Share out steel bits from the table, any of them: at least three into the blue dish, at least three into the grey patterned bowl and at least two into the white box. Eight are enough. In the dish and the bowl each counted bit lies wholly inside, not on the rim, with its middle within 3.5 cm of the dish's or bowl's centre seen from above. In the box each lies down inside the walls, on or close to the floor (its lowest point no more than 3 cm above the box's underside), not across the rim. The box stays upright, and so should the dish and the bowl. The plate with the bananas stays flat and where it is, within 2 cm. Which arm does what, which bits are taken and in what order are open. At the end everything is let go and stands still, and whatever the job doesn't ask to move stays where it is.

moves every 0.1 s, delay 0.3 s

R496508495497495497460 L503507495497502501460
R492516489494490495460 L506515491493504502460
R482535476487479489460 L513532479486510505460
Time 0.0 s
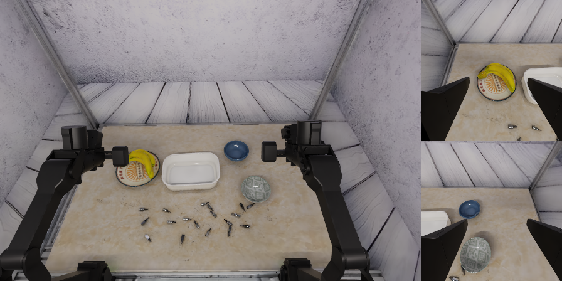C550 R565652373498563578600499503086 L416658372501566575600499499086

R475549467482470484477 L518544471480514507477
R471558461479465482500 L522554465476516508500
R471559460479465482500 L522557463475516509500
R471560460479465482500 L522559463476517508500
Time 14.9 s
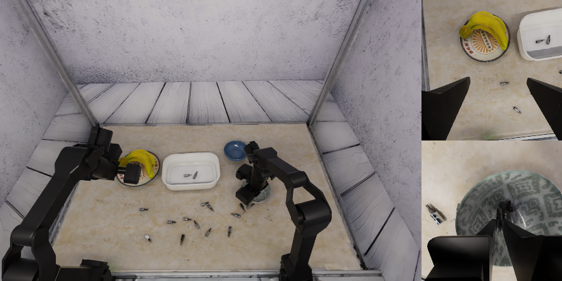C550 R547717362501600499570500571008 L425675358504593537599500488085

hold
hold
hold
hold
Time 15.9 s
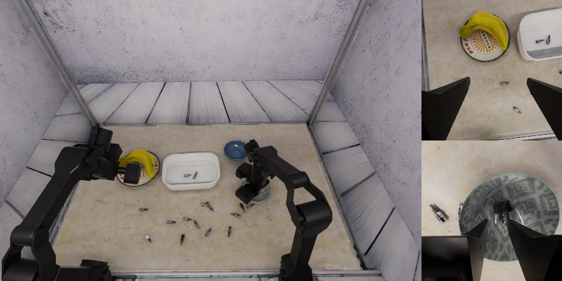C550 R546712362501600500570500571027 L425675358504593537599500488085

R439492486500503501500
R437507486500503501500
R439523487499503501500
R442531489499503501500
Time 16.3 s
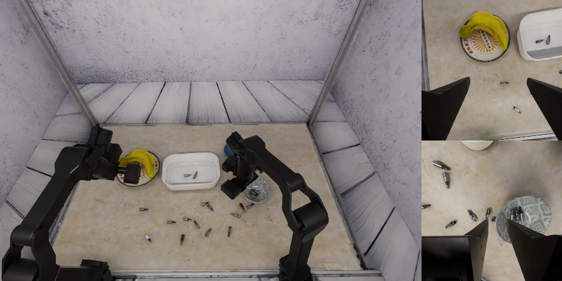C550 R530699358501600500572499569026 L425675358504593537599500488085

R457536492500503500500
R469537494
R485529498
R494520499
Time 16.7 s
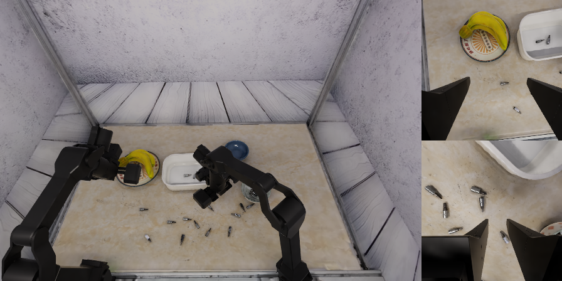C550 R507708353501600499575500567026 L425675358504593537599500488085

R498509500
R499504500
hold
hold
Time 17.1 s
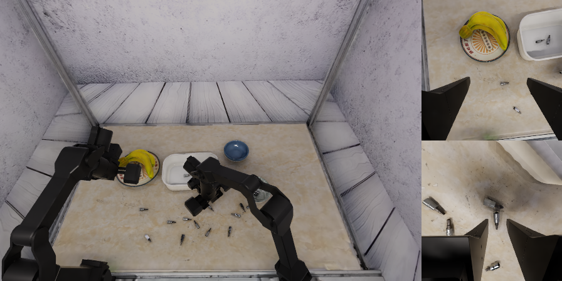C550 R501719352501600500575500566026 L425675358504593537599500488085

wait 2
R501509500499496500500
R501517500499492500500
R501513500500494500474
R501504500500498500474
R501499500500501500489
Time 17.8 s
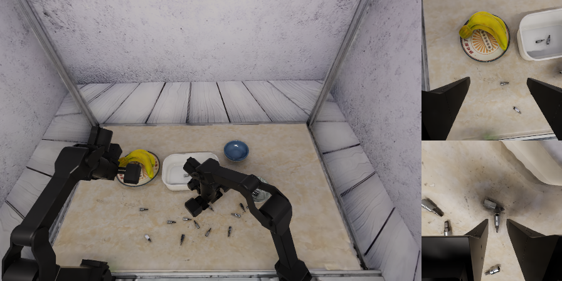C550 R501721352501600499573500568026 L425675358504593537599500488085

R500499500500501500492
R499500500500500500492
R500500500500500500492
hold
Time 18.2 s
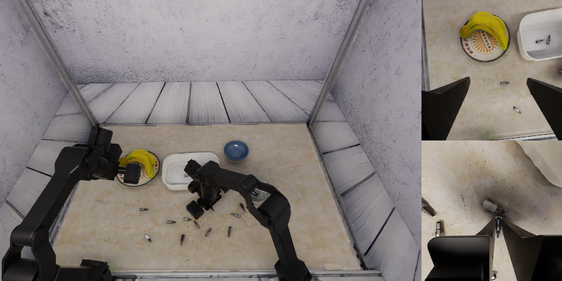C550 R501724352501600499571500571008 L425675358504593537599500488085

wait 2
R501490501
R501479502
R506458513503501501492
R511443523505501502492
R519445541508502503492
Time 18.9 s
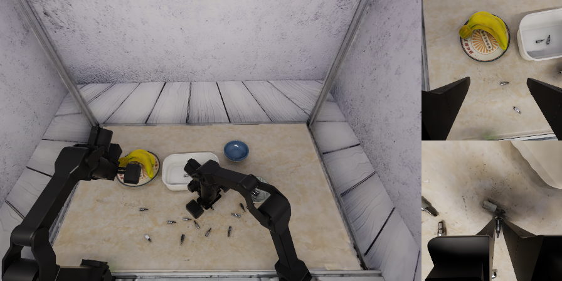C550 R501721352501600500571500570008 L425675358504593537599500488085

R524455553510503503492
R528472564511504503492
R529484568512503503492
R529498570512503503492
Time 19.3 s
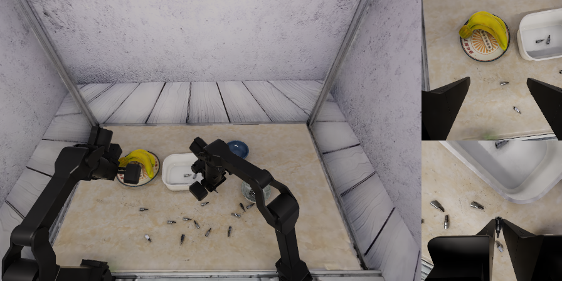C550 R508699367497600509573496568008 L425675358504593537599500488085

R529506570513504504492
R528519567512504504492
R526528565512503503492
R519538550509502502492
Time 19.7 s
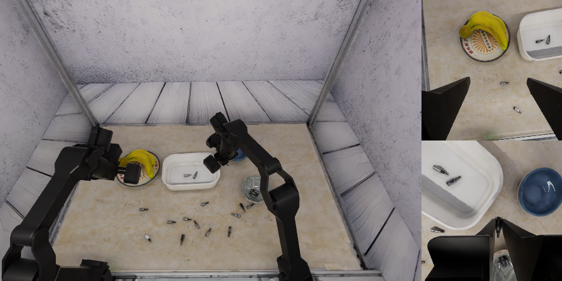C550 R519698395493596526577489563008 L425675358504593537599500488085

R513544537506501502492
R506535520503500501492
R502524508
R499511501500500500514
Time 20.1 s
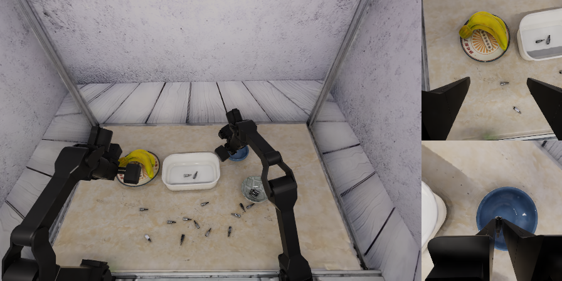C550 R528710415491592537580484558008 L425675358504593537599500488085

R499504500500500501511
R500501500500500500510
hold
hold
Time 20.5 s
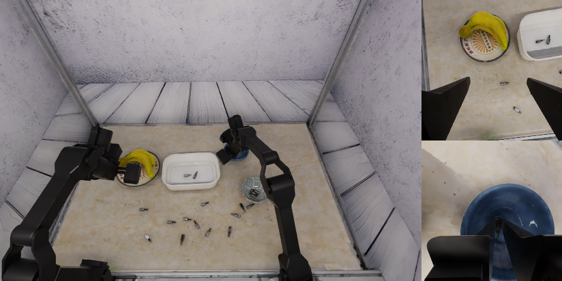C550 R529719418491592539580484558015 L425675358504593537599500488085

hold
hold
hold
hold
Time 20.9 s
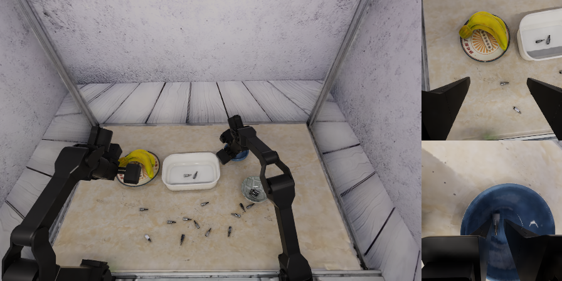C550 R529719418490592539580484558018 L425675358504593537599500488085

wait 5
R499491499500500500508
R499483499500500500508
R496466490499500500500
R492453480497501500500
R484454463495501500500
R478463451493502499500
R473481441491502498500
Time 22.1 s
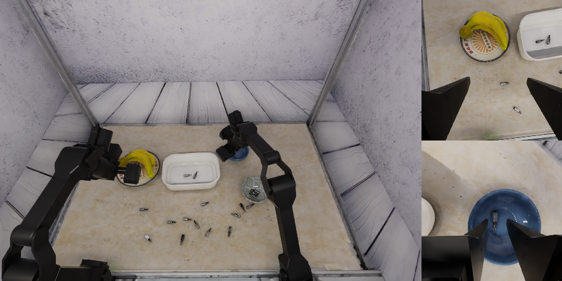C550 R527709416490592538580484558026 L425675358504593537599500488085

R472491438491502498500
R472502437491502499500
R471508437490502499500
R471513437491502499500
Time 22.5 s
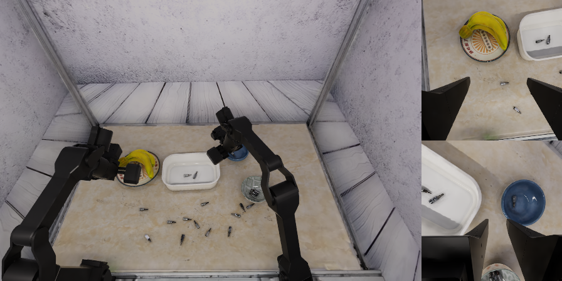C550 R517695393494596528581489557026 L425675358504593537599500488085

R472517438491502498500
R472521439491502498500
R472523440491502499500
R472527441491502499500
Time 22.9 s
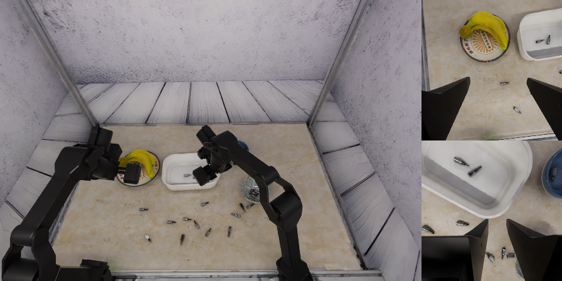C550 R505699367496599516582494556026 L425675358504593537599500488085

R473530443491502499500
R478531452493502499500
R481530460494501499500
R489524476496501499500
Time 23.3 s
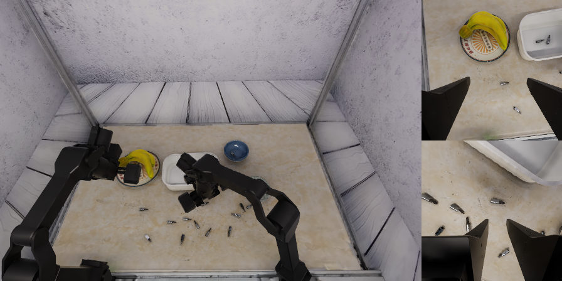C550 R496707347499600506584497555026 L425675358504593537599500488085

R494517488
R498509496
R500504498
hold
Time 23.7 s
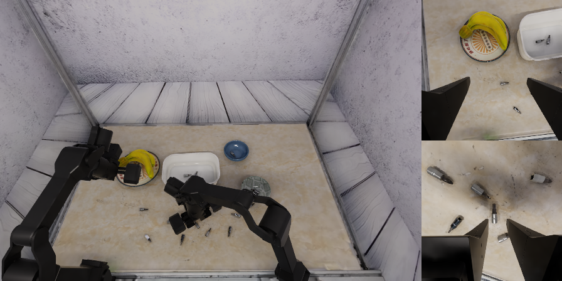C550 R490718333501600500585500553026 L425675358504593537599500488085

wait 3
R500509500500495500500
R500518500500491499500
R499513499500493500474
R500504500500498500474
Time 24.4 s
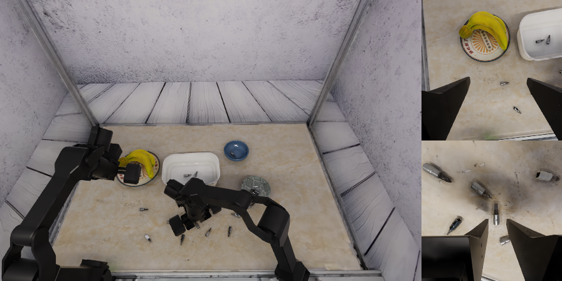C550 R490720333501600499585500553026 L425675358504593537599500488085

R499499499500500500489
R500500500500500500493
R500500500500500500493
R500500500500500500493
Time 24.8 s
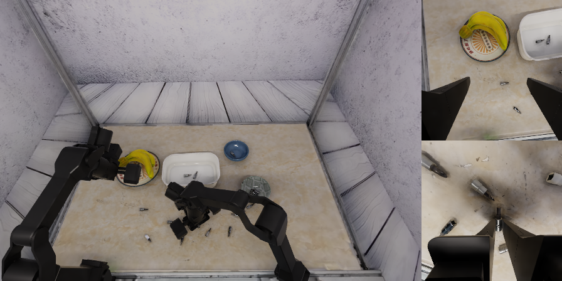C550 R490724333501600499580500559007 L425675358504593537599500488085

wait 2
R501490502
R502480504
R512466522503503501493
R521458538505505502493
R529462553508507503493
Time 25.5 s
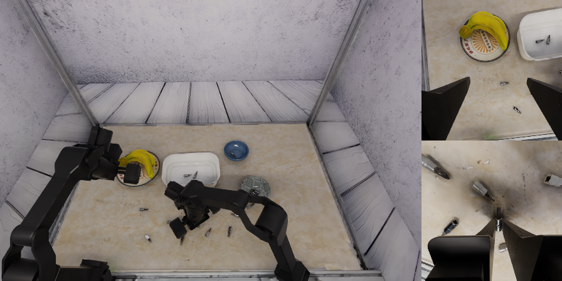C550 R490721333501600499581500559007 L425675358504593537599500488085

R533470559509507504493
R536480564509507504493
R536484566509507504493
R536490566509508504493
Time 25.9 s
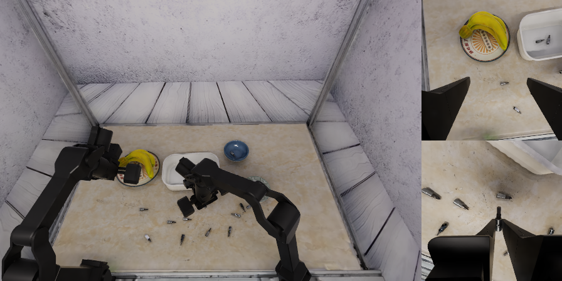C550 R498707349498600506585498553007 L425675358504593537599500488085

R536494566509508504493
R536499566509508504493
R536502567509508503493
R536509566508507503493
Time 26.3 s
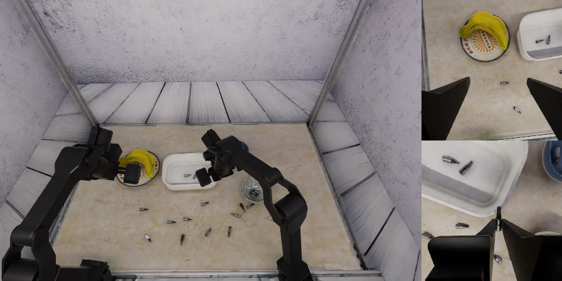C550 R515702379493598521591498541007 L425675358504593537599500488085

R535513565509507504493
R529523555507506504493
R523530545506505503493
R513527526503503501493
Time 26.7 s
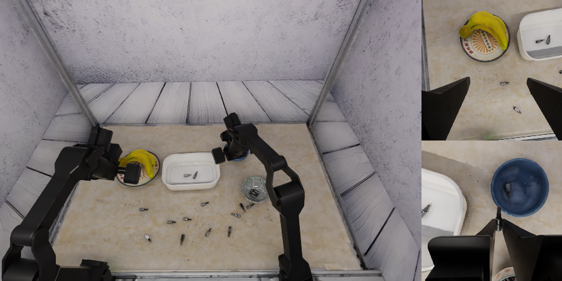C550 R529705406491594533595498532007 L425675358504593537599500488085

R505520512
R500509503501500500514
R500505500500500500512
R500502500500500500511
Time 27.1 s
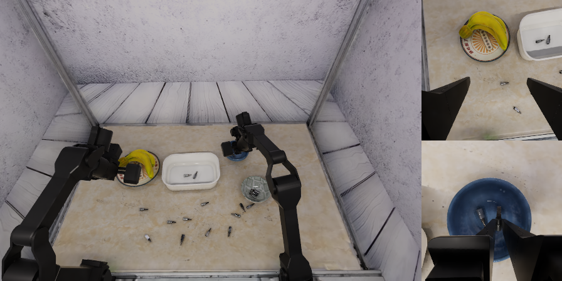C550 R535715417491592538596499526007 L425675358504593537599500488085

hold
hold
hold
hold
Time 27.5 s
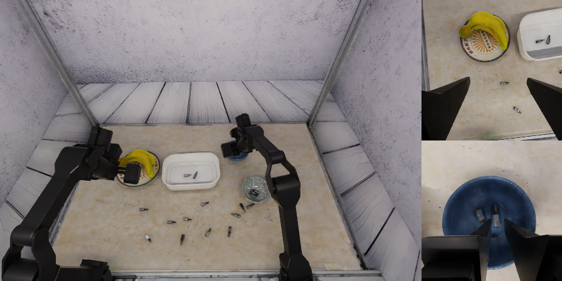C550 R535717418490592539596499526018 L425675358504593537599500488085

hold
R500492498499500500507
R499483497500501500508
R496472478497504501500
R493466460495506501500
R490475443492509501500
R489486436491511501500
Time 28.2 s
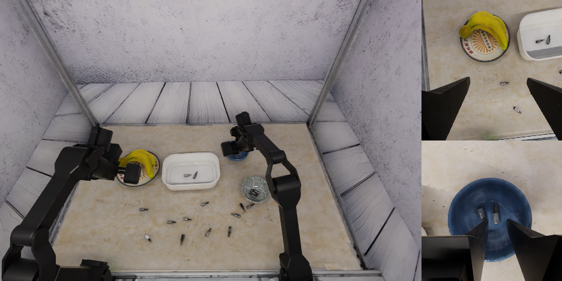C550 R535711415491592538597500525026 L425675358504593537599500488085

R489497431490512500500
R489500431490512501500
R489506431490512501500
R488510430490512501500
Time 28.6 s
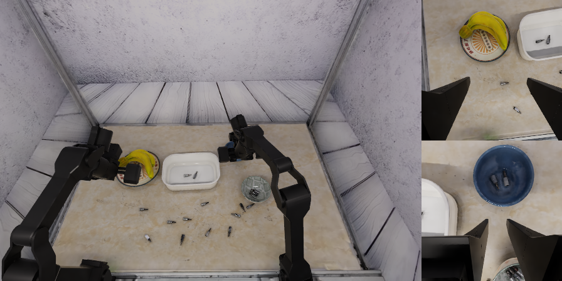C550 R531703390495596527599502511026 L425675358504593537599500488085

R488513431490512500500
R489514432490511501500
R489518433490511501500
R489521433491512501500
